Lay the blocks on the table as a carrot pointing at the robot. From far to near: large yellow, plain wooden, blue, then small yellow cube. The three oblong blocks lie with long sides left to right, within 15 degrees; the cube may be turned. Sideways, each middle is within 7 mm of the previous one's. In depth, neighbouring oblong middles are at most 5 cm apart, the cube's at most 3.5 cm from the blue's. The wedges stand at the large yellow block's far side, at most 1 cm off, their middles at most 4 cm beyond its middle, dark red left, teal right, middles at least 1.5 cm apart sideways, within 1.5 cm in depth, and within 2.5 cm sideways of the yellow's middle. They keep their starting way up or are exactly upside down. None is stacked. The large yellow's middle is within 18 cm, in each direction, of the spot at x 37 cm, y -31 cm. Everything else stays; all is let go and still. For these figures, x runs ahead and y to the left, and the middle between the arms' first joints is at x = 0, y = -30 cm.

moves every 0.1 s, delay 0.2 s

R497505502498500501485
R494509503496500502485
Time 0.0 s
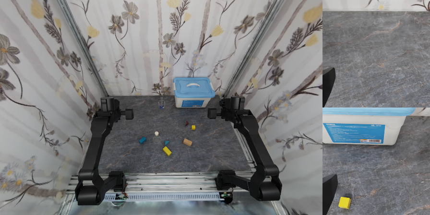C551 R591655370499564577600499502087 L439654366498564577600500502086

R487521507490501505482
R481532511485502508489
R474542515481503509476
R470547517478504509494
R469548518478505507491
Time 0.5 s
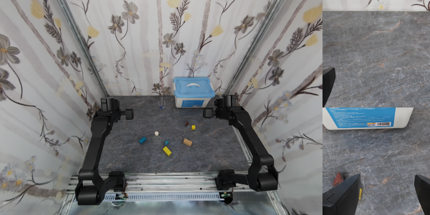C551 R583668373494577563600508499050 L439654366498564577600500502086

R470549517477506505509
R471549517477507503500
R470549517477507501500
R470548517478507499500
R470547517479508498500
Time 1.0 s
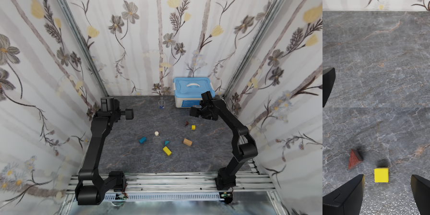C551 R568693381493596528598512483041 L439654366498564577600500502086

R474542515482507497500
R478536513484506497500
R487522510490504497500
R492513505494503498500
R496506502
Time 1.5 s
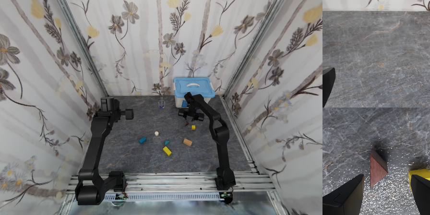C551 R557712386500600500596500472041 L439654366498564577600500502086

hold
hold
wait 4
R500503499
R501507497
R500512495
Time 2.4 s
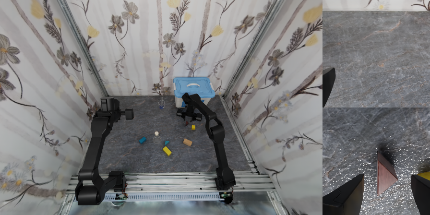C551 R555714387502600496595497470041 L439654366498564577600500502086

R500516495500501500500
R500515497
R500514498
R500508499500500500491
R500504500500500500491
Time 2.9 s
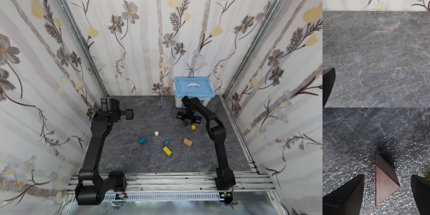C551 R555720385502600497595498469041 L439654366498564577600500502086

R500502500500500500475
R500501500500500500484
R500502500499500500488
R500501499499500500494
R500501499500500500494
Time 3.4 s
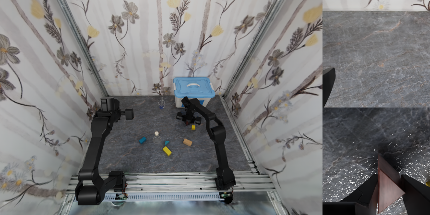C551 R555722385501600497595498469017 L439654366498564577600500502086

R500501499500500500494
R500500500500500500504
hold
hold
hold
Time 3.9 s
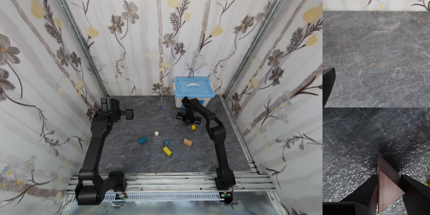C551 R555722385501600497595498469017 L439654366498564577600500502086

R500493500
R500486499
R494477496500503500500
R488470495500507500500
R472474486500515501500
R460479479500521501500
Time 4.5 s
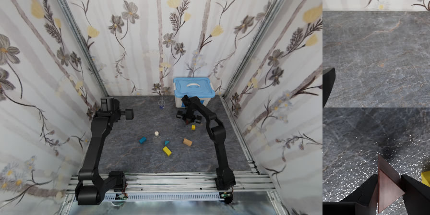C551 R554716385502600497594497466017 L439654366498564577600500502086

R454495475500525501500
R454505476500525501500
R468509482499518500500
R479505490500512500500
R492502497500505500500
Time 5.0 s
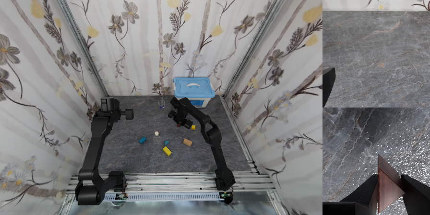C551 R535712374502600496576496435017 L439654366498564577600500502086

R497499499
hold
hold
hold
hold
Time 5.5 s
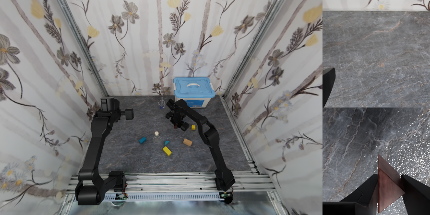C551 R531713372502600496571495430017 L439654366498564577600500502086

R500504500
R500508501501501500500
R500515500
R500519500
R499518500
R500515501
R500510500
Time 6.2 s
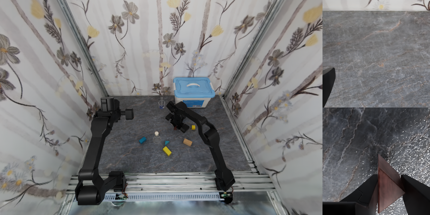C551 R531718372502600497571496429017 L439654366498564577600500502086

R500506500
R499502500500501501519
R499502500500501500519
R500501500500500500512
hold
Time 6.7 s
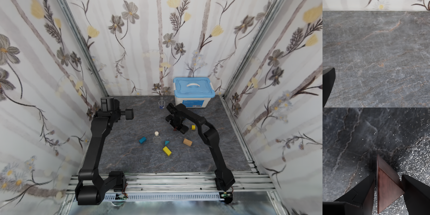C551 R531722372502600497570496429031 L439654366498564577600500502086

hold
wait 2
R500493500
R500486501
R497477496499501502500
R494472491498501503500
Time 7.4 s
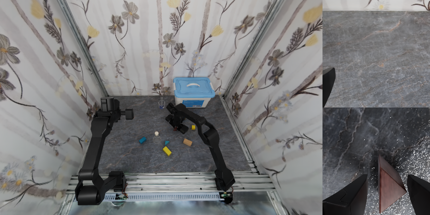C551 R531721372502600497570497429034 L439654366498564577600500502086

R487474480496502507500
R480479470494503510500
R474490461491504512500
R471497456489504512500
R473505458489503511500
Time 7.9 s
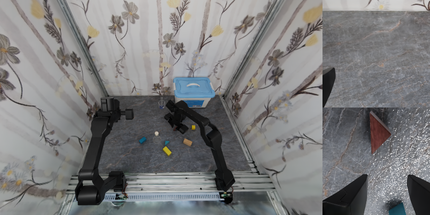C551 R525709363492599491568499426034 L439654366498564577600500502086

R476508463489503509500
R485506476492502506500
R490502485495501504500
R495501494
R498501498
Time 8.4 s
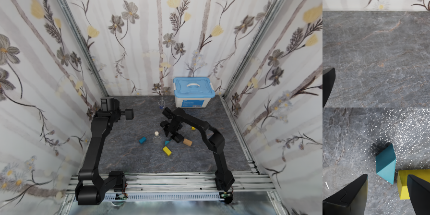C551 R514711346477594476563496423034 L439654366498564577600500502086

hold
hold
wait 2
R498504500
R496508499500499500500
R496516498
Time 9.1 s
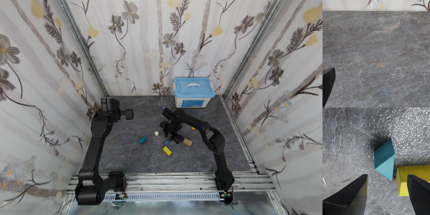C551 R514711345476594475564496423034 L439654366498564577600500502086

R495521496500498499500
R496520497
R497517497
R498510499499500500492
R499507499499500500492
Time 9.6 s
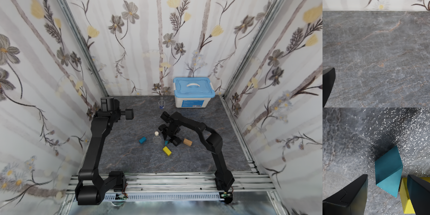C551 R512719344477594475565496424034 L439654366498564577600500502086

R499502499500500500482
R500502499500500500488
R500501500500500500492
R500500500500500500494
R500501500500500500494
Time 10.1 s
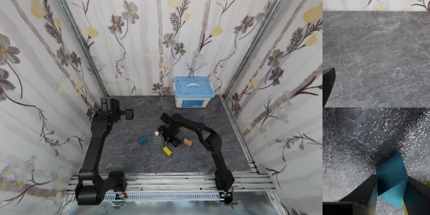C551 R511721343477594475565496424018 L439654366498564577600500502086

R500500500500500500494
R501501499499500500504
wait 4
R500493500
R500486500
R503477505501502500500
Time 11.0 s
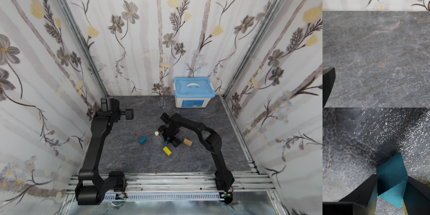C551 R511721343476594474565496424018 L439654366498564577600500502086

R508470510501504500500
R520472523500510500500
R530476534500514500500
R539487544500518500500
R543496549501520501500
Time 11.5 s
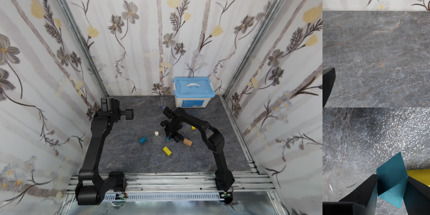C551 R518709352474594477556495417018 L439654366498564577600500502086

R540505545500519501500
R537511541500517500500
R524508527500511500500
R514504517501507500500
R505500507
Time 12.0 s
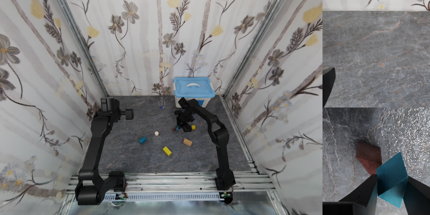C551 R535711371469594485530495405018 L439654366498564577600500502086

R501499503
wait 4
R500500501
R501499501
R501503501
R502508501
R502515500
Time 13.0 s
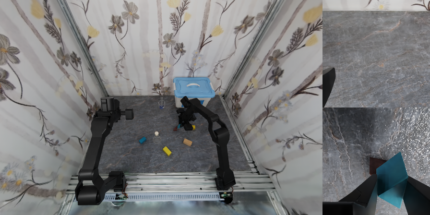C551 R538712374469594487526496404018 L439654366498564577600500502086

R501519500
R500519500
R500515499
R500510500
R501506500
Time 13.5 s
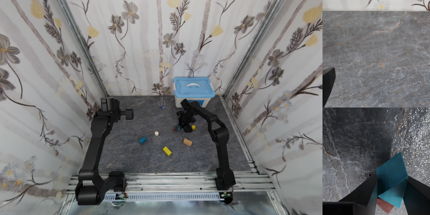C551 R538719374469594487526496404018 L439654366498564577600500502086

R501502500500501501518
R500502499499500500518
R500501499499500500512
hold
hold
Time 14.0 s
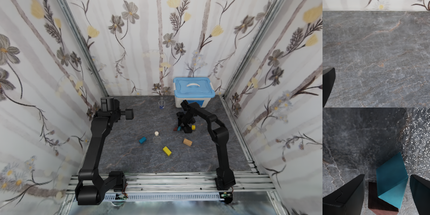C551 R538721374468594487526495404037 L439654366498564577600500502086

hold
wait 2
R500493500
R500485500
R500470497501499499500
R500460492502498498500
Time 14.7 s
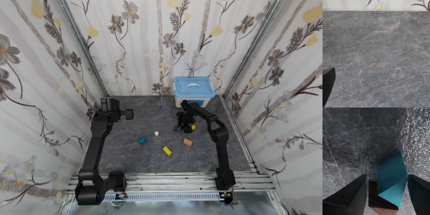C551 R538720374468594487526495404035 L439654366498564577600500502086

R503459477503496494518
R507464465504494491518
R511474454505492488525
R514482448506491487514
R509491448506491487525
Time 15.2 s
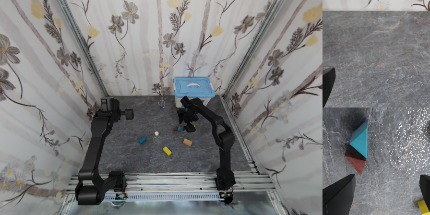C551 R540702364478597489532497405058 L439654366498564577600500502086

R504497451506491486514
R493500458507491486508
R484501463507491487500
R471503471508491488500
R462506476508491488500
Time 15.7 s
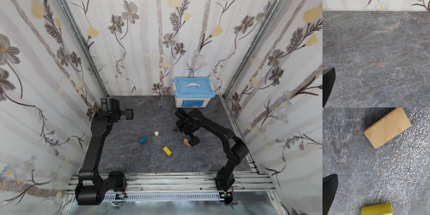C551 R541698340502600499548498412086 L439654366498564577600500502086

R453513483510491490500
R448519485510491491500
R454522487510492492500
R460522488509493493500
R475516493506495495500
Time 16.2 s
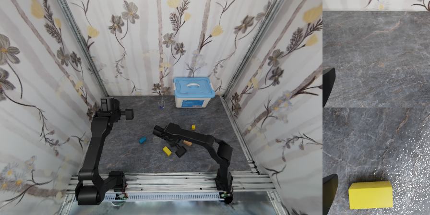C551 R521704329520597517562501421086 L439654366498564577600500502086

R486510495503497498500
R496504498
R498501499
hold
hold
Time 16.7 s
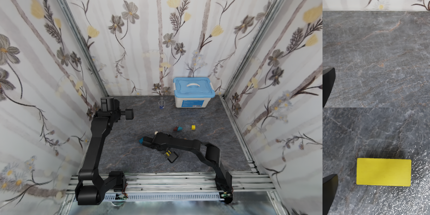C551 R512710326524594525567503426086 L439654366498564577600500502086

hold
hold
R500505501
R500510502501501499500
R501517502
R502521503
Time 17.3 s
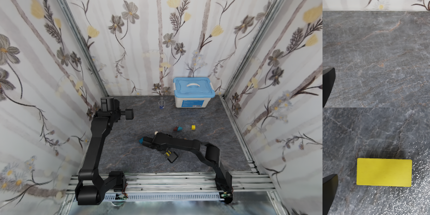C551 R512711327524594525567503426086 L439654366498564577600500502086

R503521503
R503518504
R502512502500500500487
R502506501500500500487
R501503500500500500474
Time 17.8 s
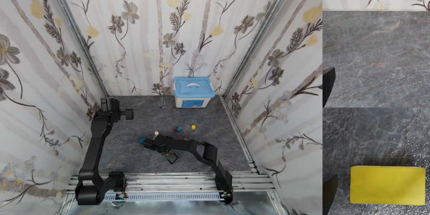C551 R513720328525593526566503425081 L439654366498564577600500502086

R500501500500500500482
R500500500500500500487
R500500500499500500494
R500500500500500500494
R501500500500500500494
